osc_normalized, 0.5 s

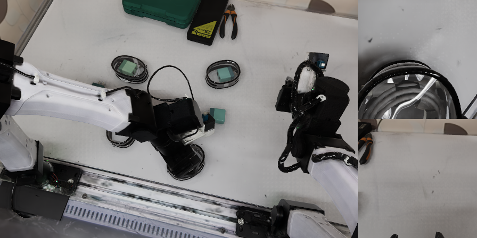R 340 -280 126, 91 6 -42, 7 -100 0, 28. L 112 -50 27, -6 -40 -92, -69 -65 33, 78. Camera -85 -81 698, 42 10 -90, 22 -98 0

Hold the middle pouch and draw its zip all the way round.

[0.000, 0.000, 0.000, 0.000, 0.000, 0.000, 0.40, 0.042, 0.033, 0.207, 0.019, 0.006, 0.024, -0.43]
